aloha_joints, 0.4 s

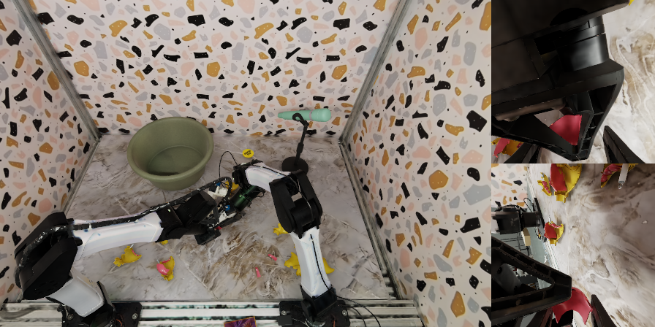R joints 28 126 90 -70 -58 -24, 253 -11 77, -53 68 -51, 38 -35 -86, 36. L joints -53 91 56 -21 -5 15, 246 1 85, 41 -38 -83, -87 -44 -23, 58. Camera -161 -72 876, 65 -4 -76, -2 -100 3
[-0.925, 1.591, 0.974, -0.372, -0.095, 0.270, 0.62, 0.487, 2.203, 1.563, -1.226, -1.019, -0.419, 0.39]

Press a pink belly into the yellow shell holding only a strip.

[-0.921, 1.595, 0.971, -0.372, -0.096, 0.276, 0.63, 0.487, 2.203, 1.563, -1.226, -1.019, -0.419, 0.00]
